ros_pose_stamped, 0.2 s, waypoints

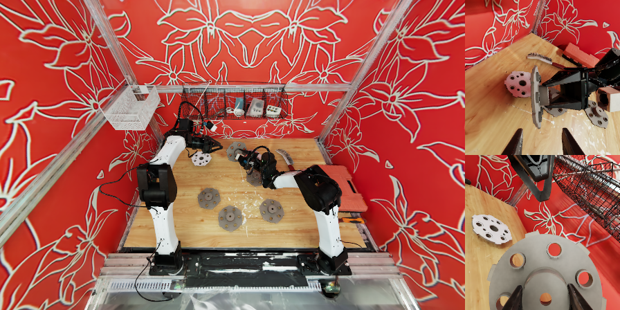R 484 32 156, 65 76 -3, 56 -45 69, 43. L 485 138 221, 22 -89 -40, -87 -36 34, 35. Camera -60 64 791, 64 1 -76, 0 -100 -1
right_pose: {position: {x: 0.4843, y: 0.0324, z: 0.1563}, orientation: {x: -0.495, y: -0.522, z: -0.694, w: 0.034}}
right_gripper: {position: 0.0426}
left_pose: {position: {x: 0.4847, y: 0.1382, z: 0.2207}, orientation: {x: 0.743, y: -0.386, z: 0.359, w: 0.412}}
left_gripper: {position: 0.0346}

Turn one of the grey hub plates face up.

right_pose: {position: {x: 0.4854, y: 0.0289, z: 0.1847}, orientation: {x: -0.462, y: -0.504, z: -0.730, w: 0.011}}
right_gripper: {position: 0.0000}
left_gripper: {position: 0.0342}
